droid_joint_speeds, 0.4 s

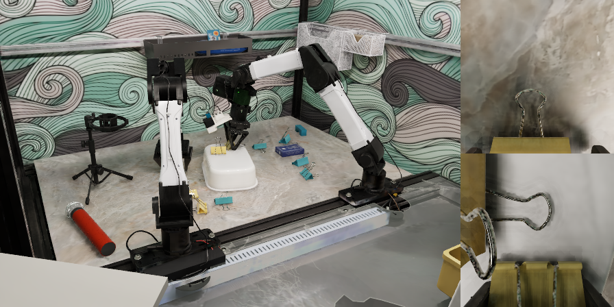R joints 30 128 108 -63 -8 -44, 389 -51 81, 5 18 -98, 96 -27 0, 49. L joints -20 124 87 -39 1 9, 429 144 21, 22 -11 -97, -48 -88 -1, 73. Camera -756 567 603, 81 -43 -39, -47 -88 0

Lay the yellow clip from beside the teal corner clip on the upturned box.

[0.00, 0.01, 0.01, -0.02, 0.00, 0.01, 0.34, 0.00, 0.00, -0.01, 0.01, -0.01, -0.01, 0.21]
